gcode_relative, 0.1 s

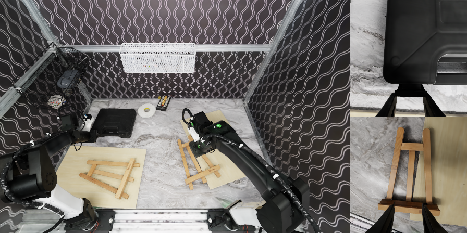R 260 -167 160, 23 11 -97, 43 -90 0, 39. L 396 402 63, 55 -1 -83, -1 -100 0, 39. Camera -56 -62 800, 63 0 -78, 0 -100 0

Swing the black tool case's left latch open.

T1 G91 G1 X0.0 Y0.0 Z0.0 A0.0 B0.0 C0.0 S39.9
T2 G91 G1 X-2.1 Y-0.7 Z-1.3 A0.0 B-3.1 C-0.1 S28.4
